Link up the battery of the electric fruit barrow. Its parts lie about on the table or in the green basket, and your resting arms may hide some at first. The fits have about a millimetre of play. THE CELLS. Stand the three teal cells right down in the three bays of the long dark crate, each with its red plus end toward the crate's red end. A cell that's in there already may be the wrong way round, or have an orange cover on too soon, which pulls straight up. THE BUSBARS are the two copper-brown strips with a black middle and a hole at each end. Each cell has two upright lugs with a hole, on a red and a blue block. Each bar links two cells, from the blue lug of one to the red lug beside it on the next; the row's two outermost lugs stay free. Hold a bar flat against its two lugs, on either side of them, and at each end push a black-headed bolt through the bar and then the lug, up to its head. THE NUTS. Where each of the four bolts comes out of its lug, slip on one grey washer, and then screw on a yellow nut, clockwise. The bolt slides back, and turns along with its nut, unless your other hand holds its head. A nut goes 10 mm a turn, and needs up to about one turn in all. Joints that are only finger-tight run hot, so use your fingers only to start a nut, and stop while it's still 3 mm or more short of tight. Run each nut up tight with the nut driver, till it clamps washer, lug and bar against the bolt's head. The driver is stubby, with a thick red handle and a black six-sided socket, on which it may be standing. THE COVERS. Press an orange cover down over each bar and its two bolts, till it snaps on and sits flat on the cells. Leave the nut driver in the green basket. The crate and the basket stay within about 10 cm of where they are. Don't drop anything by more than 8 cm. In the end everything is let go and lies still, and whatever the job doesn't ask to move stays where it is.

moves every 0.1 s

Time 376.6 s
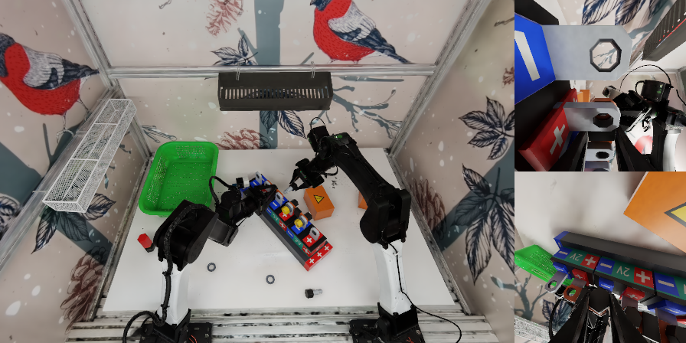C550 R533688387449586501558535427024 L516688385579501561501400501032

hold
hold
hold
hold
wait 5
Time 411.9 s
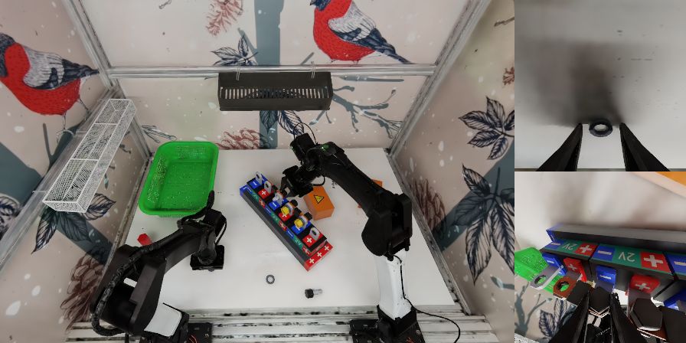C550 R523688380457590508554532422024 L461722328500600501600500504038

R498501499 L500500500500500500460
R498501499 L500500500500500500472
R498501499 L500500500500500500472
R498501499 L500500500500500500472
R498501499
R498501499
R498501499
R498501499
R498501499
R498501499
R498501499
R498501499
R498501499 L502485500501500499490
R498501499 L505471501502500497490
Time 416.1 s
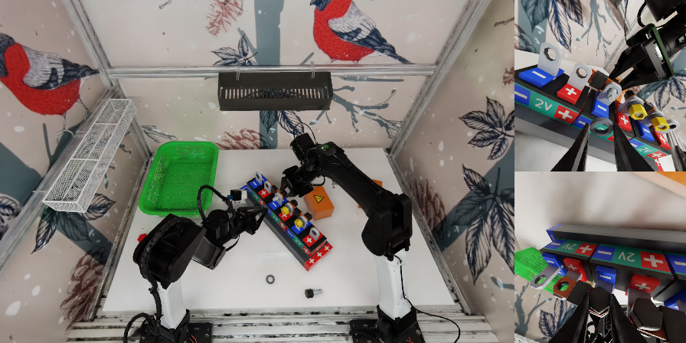C550 R523688380457590508554532422024 L506693369576510564559448438029

R498501499 L514479504509503496490
R498501499 L514481504508503497490
R498501499 L515482505507503497490
R498501499 L514482506507502497490
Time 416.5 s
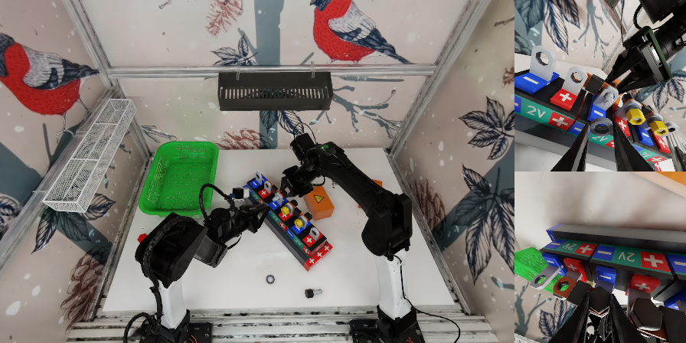C550 R523688380457590508554532422024 L509691370577508563557448436029

R498501499 L514484506506502497490
R498501499 L511487504506502498490
R498501499 L508487503505502498490
R498501499 L507488502505501498490
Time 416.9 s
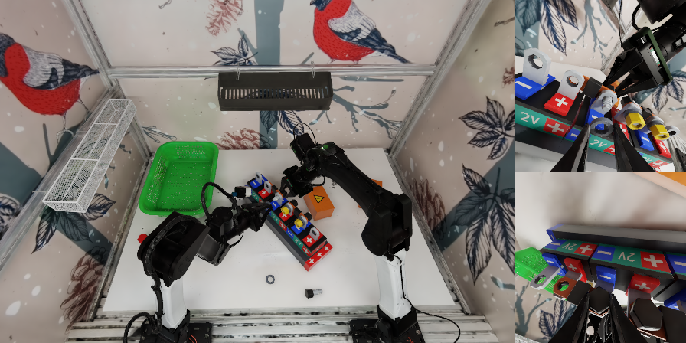C550 R523688380457590508554532422024 L510691370578508562557449436029

R498501499 L507488502505501498490
R498501499 L507487502505501498490
R498501499 L507487501505502498490
R498501499 L506488501505501498490
R498501499 L503491500504501498490
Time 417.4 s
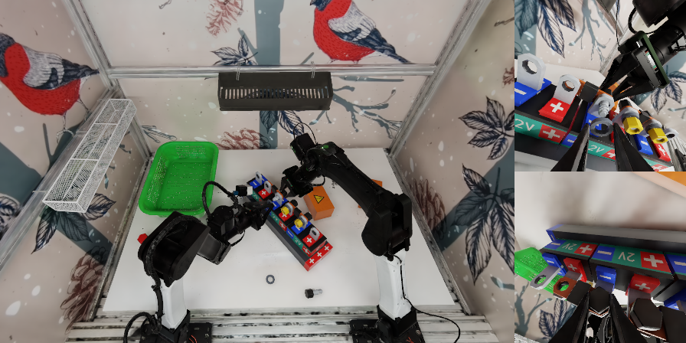C550 R523688380457590508554532422024 L512689371578506562556449434029

R498501499 L502494500503501499490
R498501499 L500496500
R498501499 L500497500
R498501499
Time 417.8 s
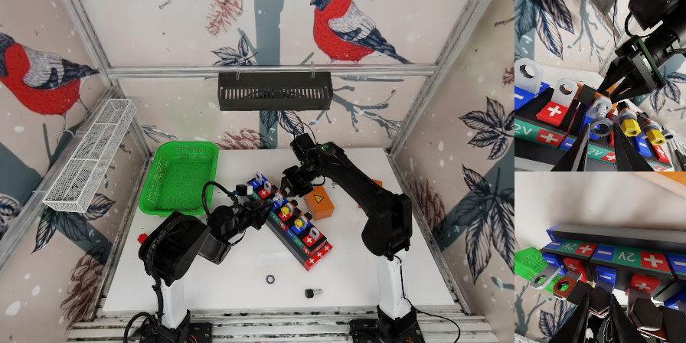C550 R523688380457590508554532422024 L512688371579504562555450433029

R498501499
R498501499
R498501499
R498501499 L502501502
R498501499 L504501504500500500490
R498501499 L505501505
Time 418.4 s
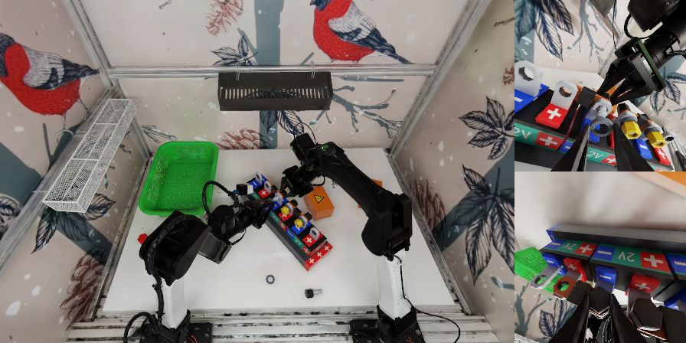C550 R523688380457590508554532422024 L512687372579503562555450433029

R498501499 L504502504
R498501499 L503502501
R498501499 L502503500
R498501499 L502503499
R498501499 L502503499
R498501499 L501503499
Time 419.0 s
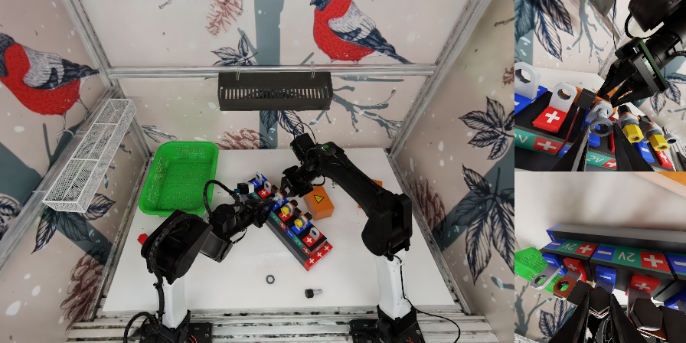C550 R523688380457590508554532422024 L513687373579503562554451432029

R498501499 L501502499
R498501499
R498501499
R498501499
R498501499
R498501499
R498501499
R498501499
R498501499
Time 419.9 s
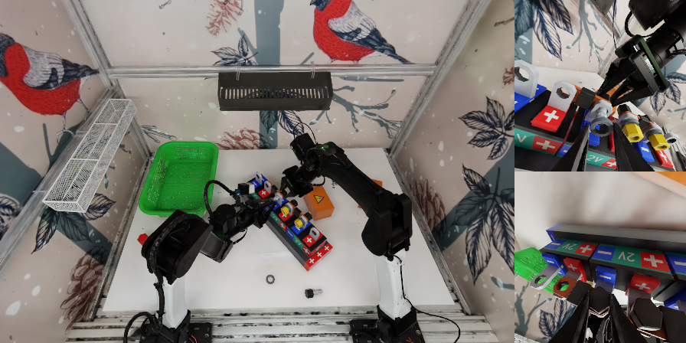C550 R523688380457590508554532422024 L513688372579503561555450433029

R498501499
R498501499
R498501499
R498501499
R498501499 L501500501
R498501499 L503500502
R498501499 L504500503
R498501499 L505499504
